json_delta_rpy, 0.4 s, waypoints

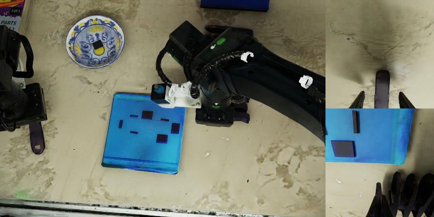R 260 -60 43, -1 -1 -100, 99 -11 -1, 7. L 251 305 30, 0 0 -100, 25 -97 0, 48. Camera 3 2 860, 31 4 -95, 1 -100 -4

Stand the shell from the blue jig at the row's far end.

{"right": {"position": {"x": 5.1, "y": 0.8, "z": -15.3}, "rotation": {"roll": 0.3, "pitch": -0.7, "yaw": 0.0}, "grip": 0.00}, "left": {"position": {"x": 0.3, "y": -2.0, "z": -13.7}, "rotation": {"roll": 0.0, "pitch": -0.4, "yaw": -0.9}}}
